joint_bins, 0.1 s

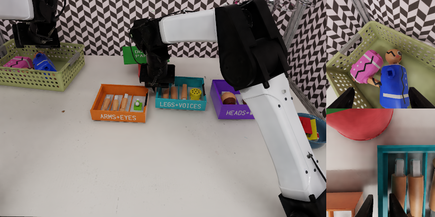R joints 34 134 114 -52 14 36, 457 -44 39, 36 -4 -93, -8 -100 1, 24. L joints -4 126 107 -29 -36 -16, 573 361 135, 57 55 -61, 52 -82 -25, 73. Camera -157 -24 480, 76 -5 -65, -4 -100 3

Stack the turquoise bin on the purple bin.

128 128 128 128 128 128 63 128 128 128 128 128 128 198
